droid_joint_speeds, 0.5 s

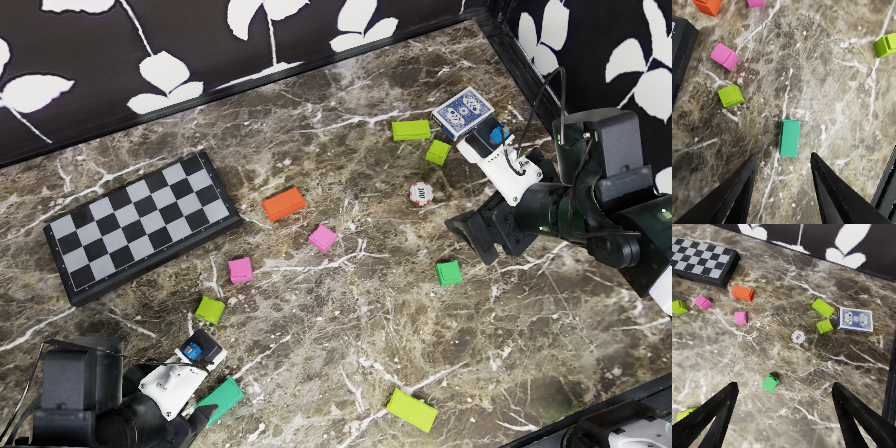R joints -1 70 56 -38 -17 -20, 329 -268 182, 59 26 -76, 40 -92 -1, 93. L joints -23 76 48 -41 17 38, 245 149 102, 20 -41 -89, -90 -44 0, 55. Camera 137 -8 759, 37 -13 -92, -36 -93 -1

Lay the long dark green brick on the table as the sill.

[0.00, 0.00, 0.00, 0.00, 0.00, 0.00, 0.00, -0.02, 0.08, -0.09, 0.12, -0.01, 0.05, 0.42]
